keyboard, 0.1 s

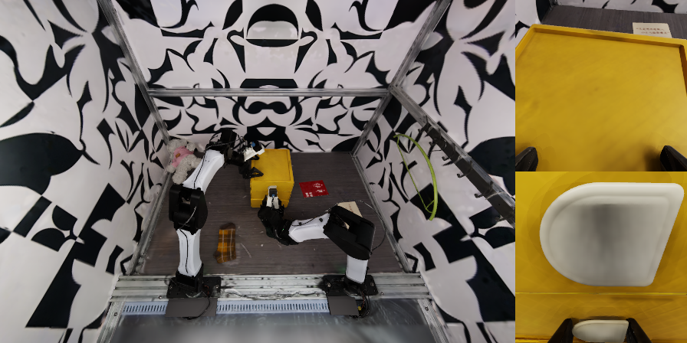R 73 774 471, 0 26 97, 100 -1 0, 37. L 15 659 566, 82 55 14, 16 1 -99, 89. Camera 894, 1 78 63, 100 -2 0

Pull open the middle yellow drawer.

R> x5
